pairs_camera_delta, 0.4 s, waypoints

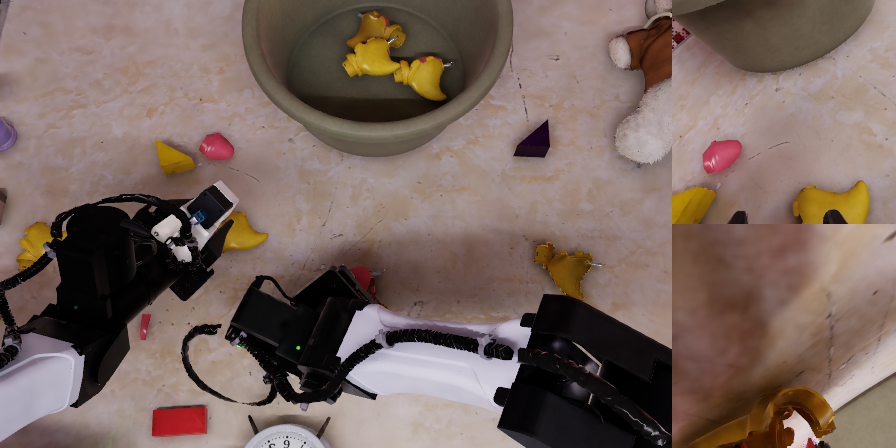R 19 76 855, 16 -31 94, -66 -74 -14, 36. L -145 -9 835, 47 -51 72, 69 72 6, 37. Camera 850, -4 -39 -92

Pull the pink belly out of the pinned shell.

R: position x=-5 y=-11 z=-25 rotation rx=+3.4 ry=-4.8 rz=+5.3 grip=-5 | L: position x=+0 y=+0 z=+0 rotation rx=-0.1 ry=+0.0 rz=+0.0 grip=+1
